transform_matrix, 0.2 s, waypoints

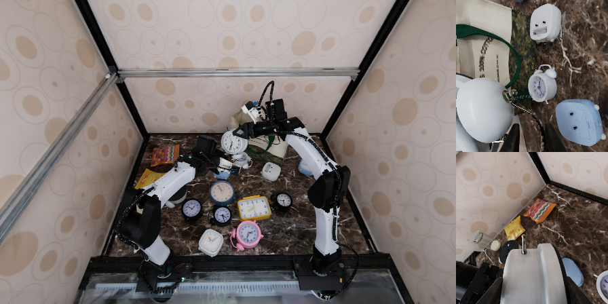R 467 10 304, 26 86 -44, 71 -48 -52, 56. L 391 50 198, 48 -64 -60, -58 28 -76, 23. Camera -123 68 882, 64 -2 -77, -1 -100 1
right matrix: 0.660 0.706 0.258 0.467 0.178 -0.480 0.859 0.010 0.730 -0.521 -0.442 0.304; gripper: 0.056
left matrix: -0.659 -0.582 0.477 0.391 -0.714 0.284 -0.640 0.050 0.236 -0.762 -0.603 0.198; gripper: 0.023

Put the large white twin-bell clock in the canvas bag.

right matrix: 0.603 0.683 0.412 0.494 0.065 -0.558 0.828 -0.040 0.795 -0.472 -0.381 0.335; gripper: 0.015
left matrix: -0.598 -0.634 0.491 0.377 -0.756 0.242 -0.609 0.082 0.267 -0.735 -0.624 0.210; gripper: 0.024
